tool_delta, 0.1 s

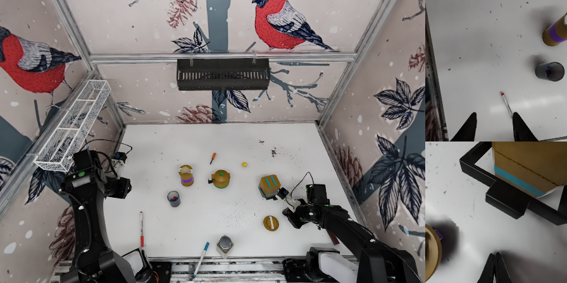R 300 868 329, -35 87 34, 71 1 70, 0. L -329 691 358, 6 91 42, 99 0 -16, 40. Camera 883, -1 77 64, 100 1 0

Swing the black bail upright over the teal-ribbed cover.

R525501515499499503500 L500500500500500500501
